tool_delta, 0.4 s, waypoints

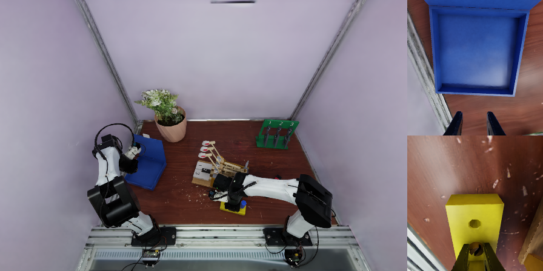R 130 846 257, 1 100 0, 25 0 97, 14. L -369 742 400, 6 98 19, 96 0 -30, 24. Camera 884, -1 77 64, 100 1 0

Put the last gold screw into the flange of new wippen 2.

R498499486499506500486 L500500500500500500501
